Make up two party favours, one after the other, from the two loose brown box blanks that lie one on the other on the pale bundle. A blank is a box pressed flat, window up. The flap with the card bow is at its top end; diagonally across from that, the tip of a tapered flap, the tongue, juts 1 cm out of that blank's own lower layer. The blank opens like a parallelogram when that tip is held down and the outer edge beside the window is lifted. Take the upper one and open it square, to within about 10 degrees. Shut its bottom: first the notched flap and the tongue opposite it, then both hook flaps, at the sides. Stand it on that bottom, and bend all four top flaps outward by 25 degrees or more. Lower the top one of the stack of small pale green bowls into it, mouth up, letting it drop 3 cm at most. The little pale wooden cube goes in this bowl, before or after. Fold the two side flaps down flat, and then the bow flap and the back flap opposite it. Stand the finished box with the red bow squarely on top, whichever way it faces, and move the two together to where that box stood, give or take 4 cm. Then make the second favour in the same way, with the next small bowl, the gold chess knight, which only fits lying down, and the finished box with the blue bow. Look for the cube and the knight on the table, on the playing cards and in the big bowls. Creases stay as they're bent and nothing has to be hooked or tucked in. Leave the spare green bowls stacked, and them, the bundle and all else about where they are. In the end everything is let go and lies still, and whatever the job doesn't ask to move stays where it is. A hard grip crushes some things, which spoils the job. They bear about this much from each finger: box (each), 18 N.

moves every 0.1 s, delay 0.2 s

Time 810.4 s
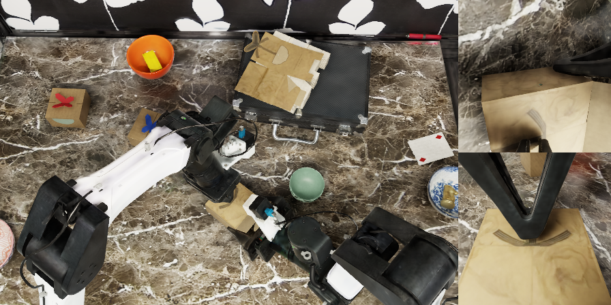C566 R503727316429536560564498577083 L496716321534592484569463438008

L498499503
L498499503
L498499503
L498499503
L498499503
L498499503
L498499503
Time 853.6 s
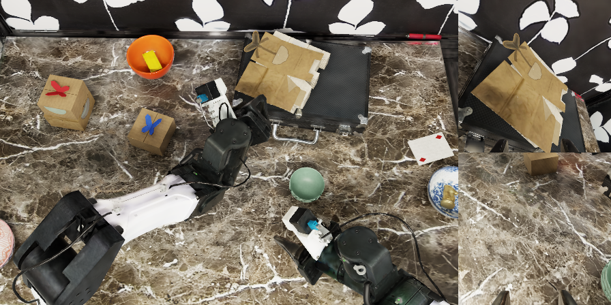C566 R521705301432547557564498577036 L510692361534526590574434491040

hold
L501503500500500497500
L501506501499499493500
L501511502499497486500
L501516502498496482500
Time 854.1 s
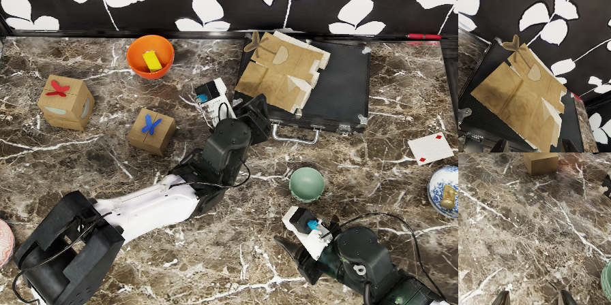C566 R521705301432547557564498577036 L510692361534525591573433491040

L500519502498495479500
L499518502498494477500
L500514503499494475500
L500512503500493475500
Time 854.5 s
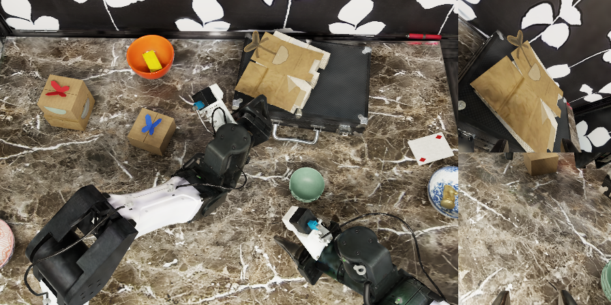C566 R521705301432547557564498577036 L511696362534521592562421496040

L500512503500493474500
L499513502500494475500
L499513502499494474500
L498512502499494474500
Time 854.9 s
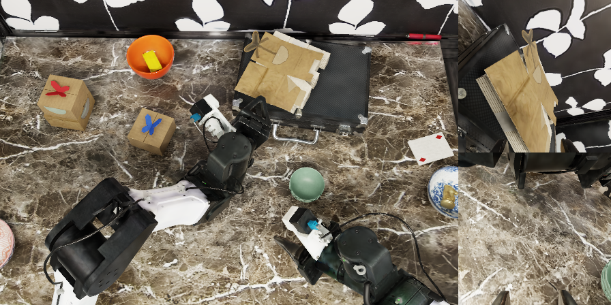C566 R521705301432547557564498577036 L512701363531515594541409500040

L498512503499493474500
L499512503499494475500
L500507503500495481500
L500499502501497488500
